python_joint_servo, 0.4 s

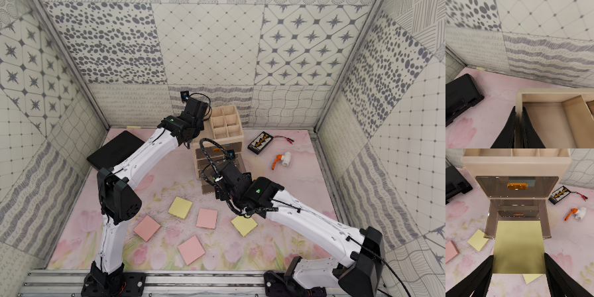R joints 53 75 70 -47 28 30, 271 -85 229, 69 13 -71, 20 -98 1, 74. L joints -34 125 129 -44 -40 -27, 530 79 273, 83 19 -52, 22 -97 -1, 9. Camera -114 -55 872, 64 0 -77, 0 -100 1
right.servo_j([0.921, 1.314, 1.218, -0.816, 0.497, 0.524])
right.gripper.move(0.074)
left.servo_j([-0.596, 2.177, 2.245, -0.775, -0.697, -0.478])
left.gripper.move(0.009)

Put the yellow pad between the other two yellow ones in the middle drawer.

right.servo_j([0.731, 1.611, 1.424, -0.728, 0.312, 0.389])
right.gripper.move(0.033)
left.servo_j([-0.600, 2.176, 2.245, -0.774, -0.697, -0.475])
left.gripper.move(0.003)
